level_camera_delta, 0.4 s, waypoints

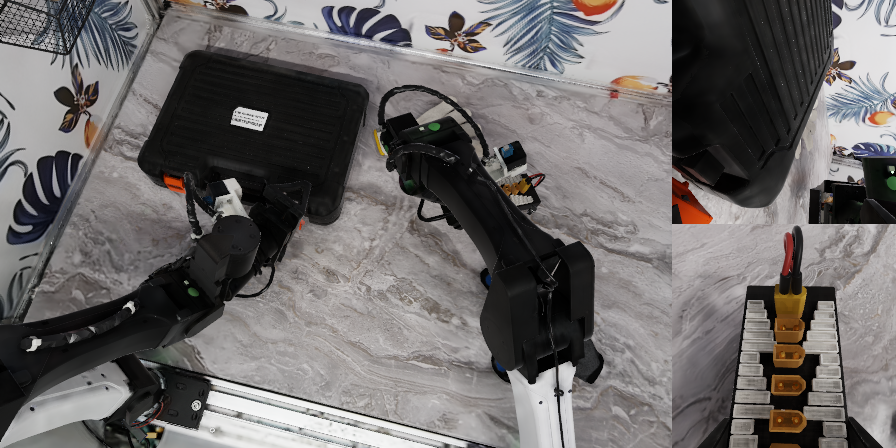R 248 684 286, 72 69 10, 25 -11 -96, 61. L -68 647 258, 49 42 76, 34 -90 28, 93. Camera 752, 0 94 33, 100 0 0

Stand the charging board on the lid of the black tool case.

R488464507510499502488 L504506505499502501501
